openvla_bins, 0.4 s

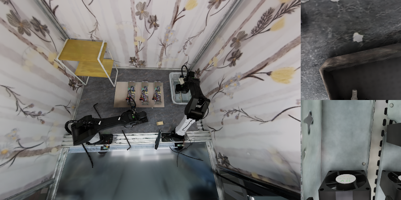R 291 -105 918, -10 13 99, 99 -6 11, 69. L -145 180 809, -11 25 96, 99 -1 12, 22. Camera 856, 8 -38 -92

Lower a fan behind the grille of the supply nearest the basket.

128 128 128 128 128 128 183 128 128 127 128 128 128 54
